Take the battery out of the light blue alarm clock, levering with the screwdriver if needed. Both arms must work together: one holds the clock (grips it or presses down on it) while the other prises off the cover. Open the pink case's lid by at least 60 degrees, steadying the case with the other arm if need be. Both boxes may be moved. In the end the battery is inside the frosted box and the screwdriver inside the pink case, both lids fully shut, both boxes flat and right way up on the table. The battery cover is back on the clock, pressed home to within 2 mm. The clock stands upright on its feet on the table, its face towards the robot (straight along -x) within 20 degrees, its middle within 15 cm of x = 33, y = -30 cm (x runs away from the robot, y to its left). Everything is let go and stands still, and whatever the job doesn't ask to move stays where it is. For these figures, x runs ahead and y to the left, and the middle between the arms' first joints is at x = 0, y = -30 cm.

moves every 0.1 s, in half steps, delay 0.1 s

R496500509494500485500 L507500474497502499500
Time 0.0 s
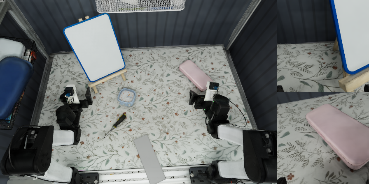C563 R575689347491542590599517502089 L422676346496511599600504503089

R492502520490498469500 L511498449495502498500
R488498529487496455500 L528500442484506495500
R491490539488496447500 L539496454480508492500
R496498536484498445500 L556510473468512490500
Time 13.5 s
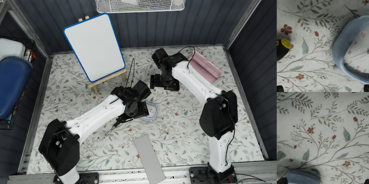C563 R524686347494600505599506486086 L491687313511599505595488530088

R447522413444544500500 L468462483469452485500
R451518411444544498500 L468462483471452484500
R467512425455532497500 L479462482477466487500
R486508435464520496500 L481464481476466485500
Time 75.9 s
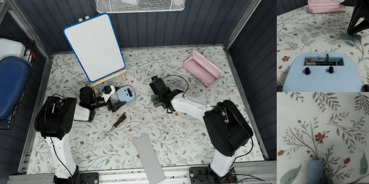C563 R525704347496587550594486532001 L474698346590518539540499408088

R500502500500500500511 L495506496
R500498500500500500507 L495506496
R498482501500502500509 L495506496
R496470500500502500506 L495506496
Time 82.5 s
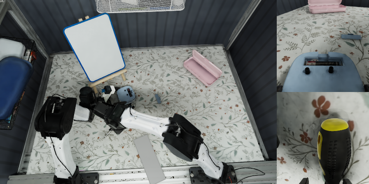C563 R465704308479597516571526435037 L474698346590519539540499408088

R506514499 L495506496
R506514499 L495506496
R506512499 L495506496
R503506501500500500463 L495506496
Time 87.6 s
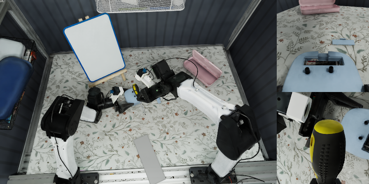C563 R497674331430571501555554564016 L484698344591520536537499407088

R486422512553454544490 L517508480497510499490
R485422510555454544490 L517506480497508499490
R485422510555454544490 L517506480497508499490
R486426507553454544490 L517506480497508499490
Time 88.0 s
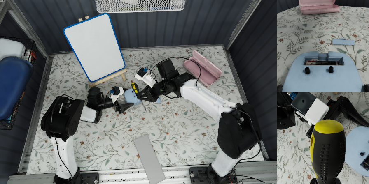C563 R496672333420560499534547581016 L484698344591520536537499407088

R487434505552452543490 L517506480497508499490
R488442504549452542490 L517506480497508499490
R490452503547452541490 L517506480497508499490
R491456505546454539490 L517506480497508499490
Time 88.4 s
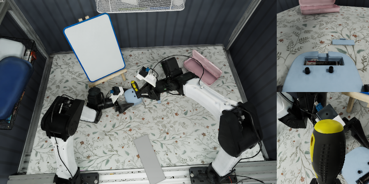C563 R496669334413548492511534593016 L485698344591520536537499407088

R491450509547454541490 L517506480497508499490
R491440509549454542490 L517506480497508499490
R494440506547454541490 L517506480497508499490
R497448499544456540490 L517506480497508499490
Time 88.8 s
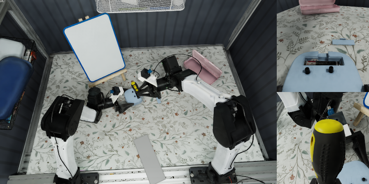C563 R496668336409539484489515598016 L485698344591520536537499407088

R500460496537460535490 L517506480497508499490
R501468493531464533490 L517506480497508499490
R503480492521472527490 L517506480497508499490
R502488490515480524490 L517506480497508499490
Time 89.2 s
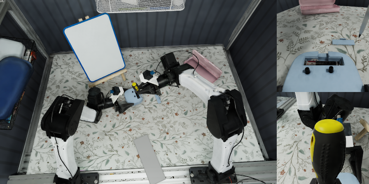C563 R495669337409532474472498596016 L485698344591520536537499407088

R502492490508486519490 L517506480497508499490
R502492495504492516490 L517506480497508499490
R502492495500494513490 L517506480497508499490
R503488496499496514490 L517506480497508499490
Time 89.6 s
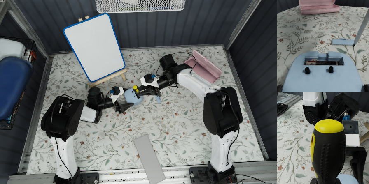C563 R496672336409531471468493594016 L485698344591520536537499407088

R501488497498496513490 L517506480497508499490
R502492499498496513490 L517506480497508499490
R500494500498496513490 L517506480497508499490
R500494500498498513490 L517506480497508499490
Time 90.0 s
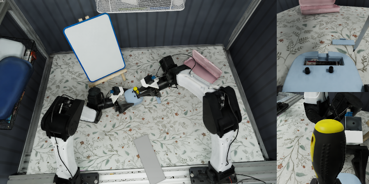C563 R496674336409531471467493594016 L485698344591520536537499407088

R502492499498498513490 L517506480497508499490
R500484500498498513490 L517508480497508499490
R501478502498498513490 L517506480497508499490
R500476500498498513490 L517506480497508499490
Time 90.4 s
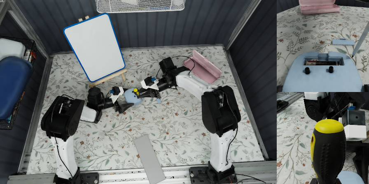C563 R496676336409530471467492594016 L485698344591520536537499407088

R500476500497498511490 L517506480497508499490
R502476499497498511490 L517506480497508499490
R502474499497498511490 L517506480497508499490
R500476500497498511490 L517506480497508499490
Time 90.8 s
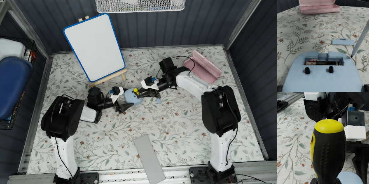C563 R496675336409528471467492594016 L485698344591520536537499407088

R500482500497498508490 L517506480497508499490
R498486501 L517506480497508499490
R498490501 L517506480497508499490
R499494503 L517506480497508499490
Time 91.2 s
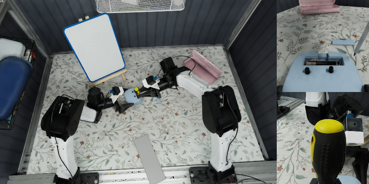C563 R496673335408525470467492594016 L485698344591520536537499407088

L517506480497508499490
L517506480497508499490
L517506480497508499490
L517506480497508499490
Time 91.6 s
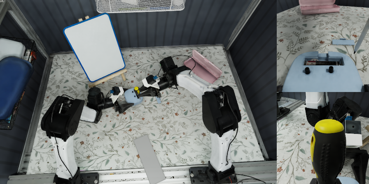C563 R496673336408525470467492594016 L485698344591520536537499407088

L517506480497508499490
R497502506502498499490 L517508480497508499490
R493500513 L517506480497508499490
R492502515502496499490 L517506480497508499490
R493502513 L517506480497508499490
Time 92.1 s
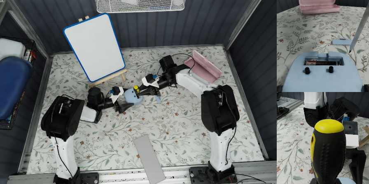C563 R495672338408525469466490594016 L485698344591520536537499407088

R494504510502494499490 L517506480497508499490
R493504508500494500490 L517506480497508499490
R495504503 L517506480497508499490
R498504496 L517506480497508499490
